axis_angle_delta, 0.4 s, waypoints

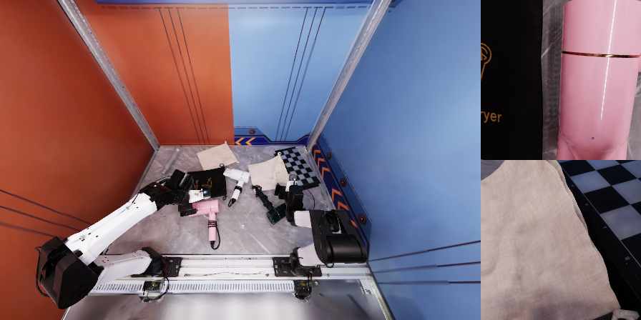R 371 -324 61, 89 -11 -44, -13 -99 -2, 94. L 255 163 126, 32 -21 -92, -94 -20 -28, 94. Camera -54 -64 793, 65 0 -76, 0 -100 -1

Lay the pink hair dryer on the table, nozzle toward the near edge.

right position: 0.0 0.0 0.0
left position: -0.9 -0.6 0.2; rotation: 0.24 0.60 -0.76 4.0
